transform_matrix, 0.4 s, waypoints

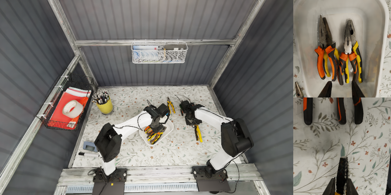R 312 -282 75, 19 -46 -87, -7 -89 46, 15. L 257 14 119, 17 -13 -98, -81 -58 -6, 27. Camera -89 76 884, 62 -1 -78, -2 -100 -1
right matrix: 0.978 -0.073 0.194 0.312 0.025 -0.886 -0.463 -0.282 0.205 0.458 -0.865 0.075; gripper: 0.015
left matrix: 0.559 -0.812 0.165 0.257 -0.805 -0.580 -0.125 0.014 0.198 -0.063 -0.978 0.119; gripper: 0.027

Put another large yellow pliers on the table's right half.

right matrix: 0.962 0.023 0.271 0.323 0.179 -0.805 -0.566 -0.325 0.205 0.593 -0.779 0.058; gripper: 0.000
left matrix: 0.541 -0.816 0.204 0.267 -0.814 -0.569 -0.117 -0.034 0.211 -0.103 -0.972 0.114
